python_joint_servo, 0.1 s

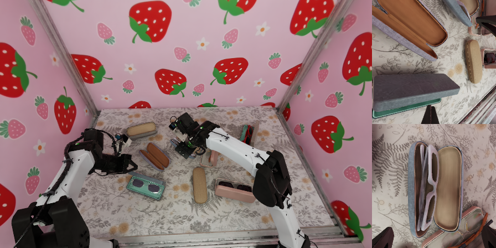R joints 43 129 117 -52 15 -11, 427 28 115, 47 10 -88, 69 -66 30, 94. L joints 10 88 66 -60 40 17, 301 255 142, 22 -61 -76, -23 -79 57, 0. Camera -43 74 805, 65 -4 -76, -4 -100 2
right.servo_j([0.756, 2.259, 2.043, -0.913, 0.255, -0.197])
right.gripper.move(0.094)
left.servo_j([0.183, 1.538, 1.155, -1.041, 0.690, 0.298])
left.gripper.move(0.000)

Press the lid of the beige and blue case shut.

right.servo_j([0.779, 2.376, 2.214, -0.983, 0.281, -0.161])
right.gripper.move(0.095)
left.servo_j([0.184, 1.543, 1.162, -1.047, 0.698, 0.298])
